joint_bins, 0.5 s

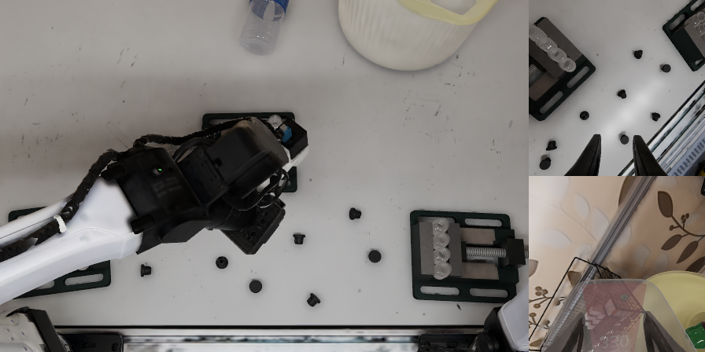R joints 10 106 119 -28 18 60, 542 -267 434, 96 -15 -25, -29 -52 -80, 52. L joints -57 83 63 -44 4 -16, 175 6 147, 18 -41 -90, -70 -69 18, 28. Camera -34 3 878, 33 1 -94, 0 -100 -1

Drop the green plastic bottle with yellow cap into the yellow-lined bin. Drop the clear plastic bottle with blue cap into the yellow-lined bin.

123 128 117 141 125 130 34 104 146 143 106 109 101 75
